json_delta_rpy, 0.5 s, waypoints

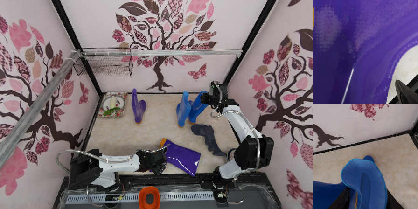R 459 -283 248, 78 5 -63, -11 -97 -21, 47. L 110 52 28, 28 -30 -91, -72 -69 0, 95. Camera -123 60 882, 64 -1 -77, -2 -100 0

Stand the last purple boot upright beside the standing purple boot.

{"right": {"position": {"x": 1.8, "y": 5.5, "z": -4.6}, "rotation": {"roll": 0.5, "pitch": 0.1, "yaw": 0.9}, "grip": 0.02}, "left": {"position": {"x": 4.1, "y": -3.1, "z": -1.6}, "rotation": {"roll": -0.4, "pitch": -0.3, "yaw": 0.2}}}
